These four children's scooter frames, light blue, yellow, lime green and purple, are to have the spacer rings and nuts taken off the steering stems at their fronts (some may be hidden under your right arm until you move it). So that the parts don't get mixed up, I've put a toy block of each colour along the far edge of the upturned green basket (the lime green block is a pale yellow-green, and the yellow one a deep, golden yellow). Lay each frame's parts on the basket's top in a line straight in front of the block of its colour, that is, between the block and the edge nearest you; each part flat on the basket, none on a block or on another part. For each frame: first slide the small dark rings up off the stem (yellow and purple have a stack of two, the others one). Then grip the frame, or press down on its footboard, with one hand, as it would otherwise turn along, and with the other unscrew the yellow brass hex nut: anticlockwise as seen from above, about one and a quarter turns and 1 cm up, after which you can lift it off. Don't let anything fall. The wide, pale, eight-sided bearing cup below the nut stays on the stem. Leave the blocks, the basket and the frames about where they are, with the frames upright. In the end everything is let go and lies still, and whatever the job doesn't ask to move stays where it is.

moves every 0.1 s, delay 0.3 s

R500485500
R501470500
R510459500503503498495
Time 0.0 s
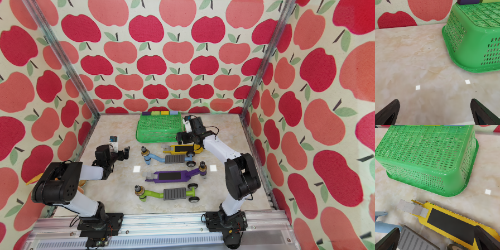C549 R500686392455571553588526541089 L404706387506545589600503492090

R518453500506505497495
R542460495510511491487
R562464495513516487489
R580470494517521482482
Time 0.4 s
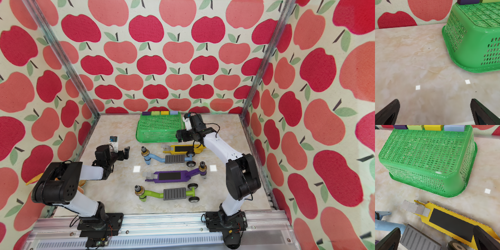C549 R501681392456572553588525540086 L404706387506545589600503492090

R590480493518523479487
R583490495518522479485
R573492499518520480491
R553494503515513486495
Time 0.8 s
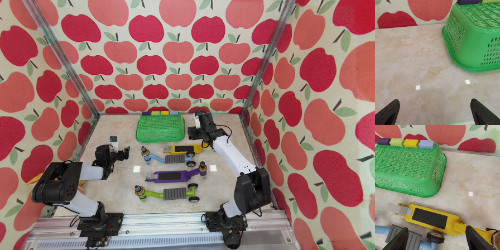C549 R519671390473569568596511527066 L404706387506545589600503492090

R540494505512507491500
R523490507510502495500
R510487506508500497500
R501484505507498499500
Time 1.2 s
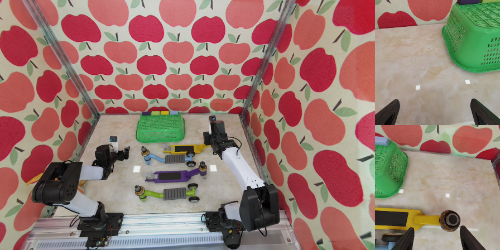C549 R541674387499564577599492508054 L404706387506545589600503492090

R499485504506499499500
R499486503506499500500
R498486503506499500500
R499488502505499500500
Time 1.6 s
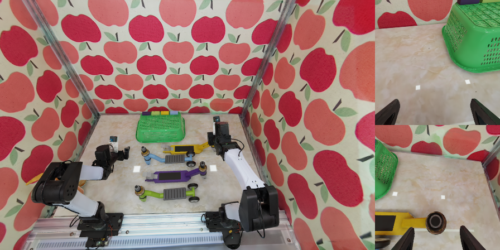C549 R546675388503562579599489506054 L404706387506545589600503492090

R499493501503499500500
R499498501
hold
hold
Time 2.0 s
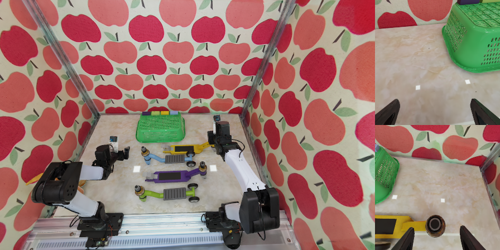C549 R546671389502558581599488506054 L404706387506545589600503492090

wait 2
R499509504
R498517509
R499525508
R500532506
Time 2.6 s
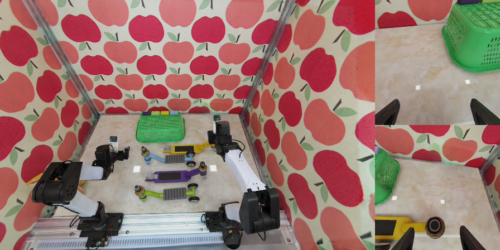C549 R546671389502557582599488506054 L404706387506545589600503492090

R501527503
R501519504
R500512505
R500509504
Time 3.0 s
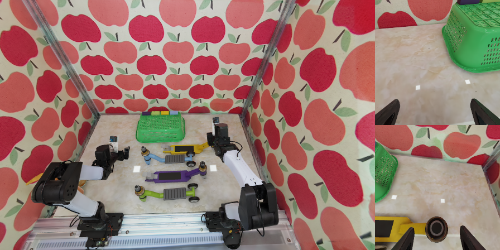C549 R546678390502558581599488506054 L404706387506545589600503492090

R500508503
R500507502
R500507502
R500508501
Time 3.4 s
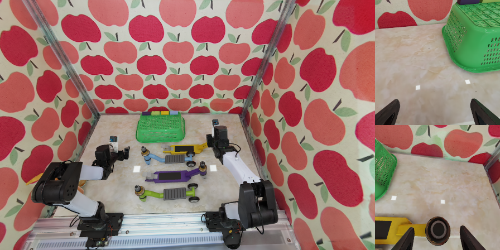C549 R545681391502557582599488506054 L404706387506545589600503492090

R500508500
R500507500
R501505500
R501502500
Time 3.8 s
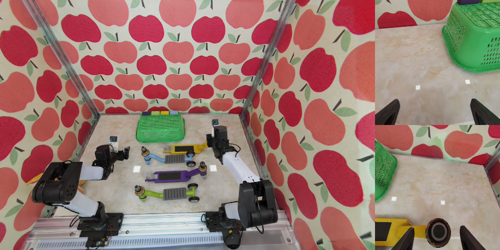C549 R545681391502557582599488506054 L404706387506545589600503492090

hold
hold
hold
R500500500500499500491
